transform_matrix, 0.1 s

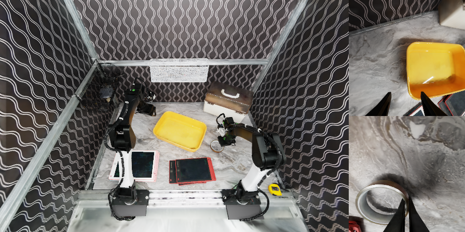R 324 -275 19, 12 3 -99, 21 -98 -1, 8. L 474 220 181, 21 -32 -92, -44 -88 20, 60. Camera -133 59 897, 63 0 -77, 0 -100 -1
right matrix: 0.970 0.210 0.121 0.324 0.207 -0.978 0.034 -0.275 0.125 -0.008 -0.992 0.019; gripper: 0.008
left matrix: 0.871 -0.441 0.215 0.474 -0.365 -0.875 -0.317 0.220 0.328 0.198 -0.924 0.181; gripper: 0.060

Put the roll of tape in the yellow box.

right matrix: 0.979 0.189 0.079 0.313 0.188 -0.982 0.022 -0.271 0.082 -0.007 -0.997 0.065; gripper: 0.000
left matrix: 0.871 -0.442 0.215 0.474 -0.365 -0.875 -0.317 0.220 0.328 0.198 -0.924 0.181
